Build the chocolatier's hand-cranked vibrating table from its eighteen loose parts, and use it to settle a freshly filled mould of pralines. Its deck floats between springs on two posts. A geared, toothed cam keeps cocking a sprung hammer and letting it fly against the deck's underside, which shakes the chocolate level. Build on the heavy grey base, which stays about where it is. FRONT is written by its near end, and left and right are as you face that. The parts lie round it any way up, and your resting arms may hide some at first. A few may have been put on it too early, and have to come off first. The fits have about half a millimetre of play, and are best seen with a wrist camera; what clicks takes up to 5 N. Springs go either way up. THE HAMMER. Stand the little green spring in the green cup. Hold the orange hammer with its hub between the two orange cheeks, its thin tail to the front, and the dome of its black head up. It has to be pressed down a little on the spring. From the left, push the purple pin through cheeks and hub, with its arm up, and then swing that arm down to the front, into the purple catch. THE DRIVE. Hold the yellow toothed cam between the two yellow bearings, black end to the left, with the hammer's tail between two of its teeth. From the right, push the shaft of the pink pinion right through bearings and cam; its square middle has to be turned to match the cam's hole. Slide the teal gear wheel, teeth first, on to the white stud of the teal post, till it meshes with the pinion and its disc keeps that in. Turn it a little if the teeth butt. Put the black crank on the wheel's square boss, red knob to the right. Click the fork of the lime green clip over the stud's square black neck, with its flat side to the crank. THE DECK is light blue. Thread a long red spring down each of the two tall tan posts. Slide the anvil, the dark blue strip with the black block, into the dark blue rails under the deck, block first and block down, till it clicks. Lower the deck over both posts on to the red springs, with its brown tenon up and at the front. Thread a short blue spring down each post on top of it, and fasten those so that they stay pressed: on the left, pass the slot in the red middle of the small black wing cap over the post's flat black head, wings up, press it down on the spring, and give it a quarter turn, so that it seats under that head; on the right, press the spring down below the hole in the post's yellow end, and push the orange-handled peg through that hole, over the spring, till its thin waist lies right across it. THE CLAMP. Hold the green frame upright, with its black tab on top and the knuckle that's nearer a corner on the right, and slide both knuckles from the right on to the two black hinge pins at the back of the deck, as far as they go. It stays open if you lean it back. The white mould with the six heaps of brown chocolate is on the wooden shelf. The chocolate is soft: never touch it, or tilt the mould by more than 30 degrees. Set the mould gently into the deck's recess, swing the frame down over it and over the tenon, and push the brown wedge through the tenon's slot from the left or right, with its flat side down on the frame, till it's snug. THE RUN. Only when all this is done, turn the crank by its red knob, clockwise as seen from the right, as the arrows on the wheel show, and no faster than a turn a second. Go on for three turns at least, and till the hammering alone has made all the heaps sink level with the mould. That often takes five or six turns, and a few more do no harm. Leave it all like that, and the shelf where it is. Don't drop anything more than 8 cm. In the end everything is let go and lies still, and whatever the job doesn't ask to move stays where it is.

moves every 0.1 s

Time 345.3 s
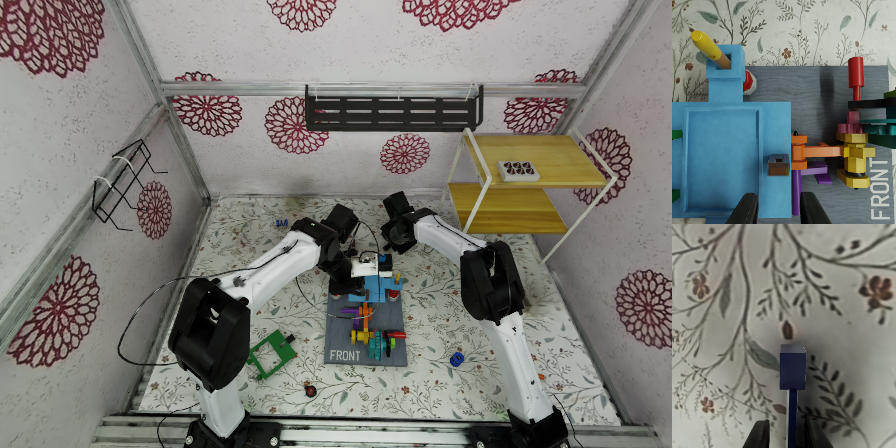C550 R546703405494589545558540429015 L517671344550587499494502400023

R501501500499501499477
R501500500499501499494
R502501498
R502500498
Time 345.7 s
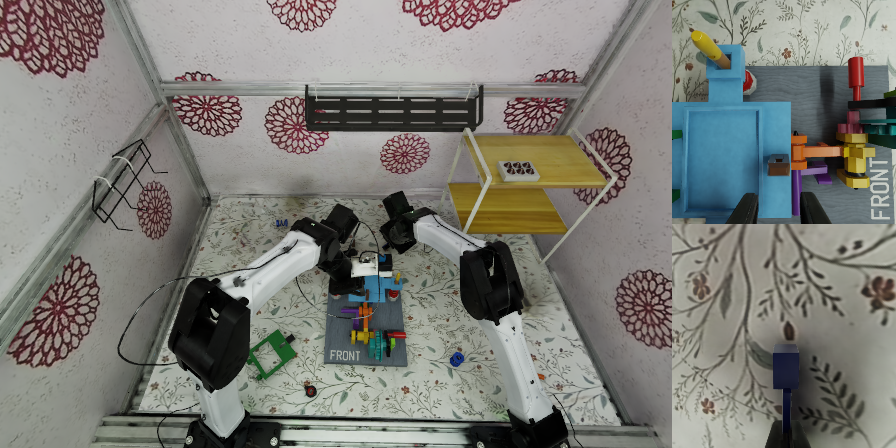C550 R546703406494589545558540429004 L517671344550587499494502400023

R502500499
hold
hold
hold
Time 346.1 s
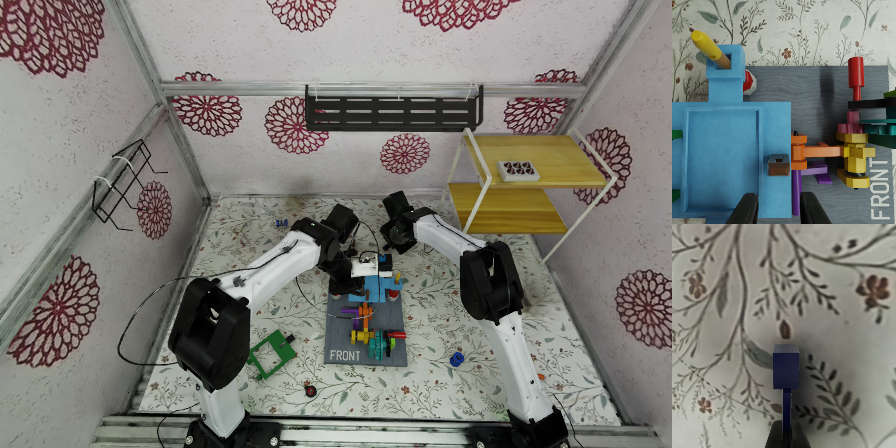C550 R546703405495590544558539428004 L517671344550587499494502400023

hold
hold
R501495499 L500494505506500501525
R501489497499500500497 L500488511512501501525
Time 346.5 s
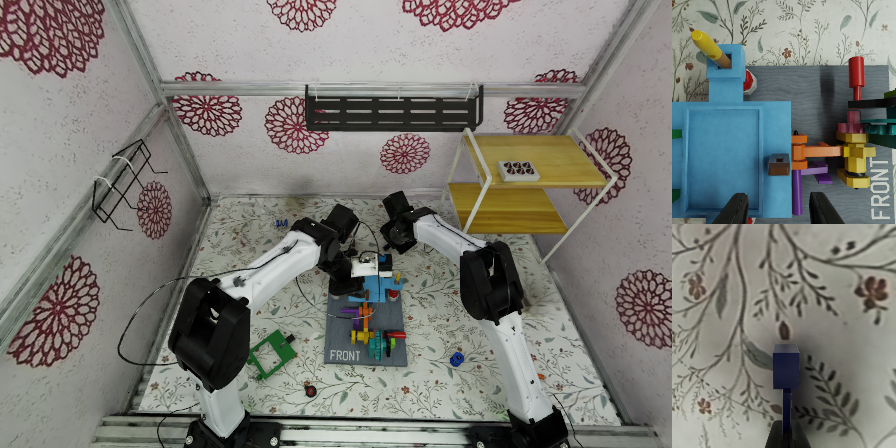C550 R546703405495590544558538428004 L517671344549587499494502400034

R498480494500496499497 L501479516519502501514
R495471493501493499497 L503469518525503500500
R492464491503487499497 L503460519530504498500
R489455491506482499497 L503454519533505497500
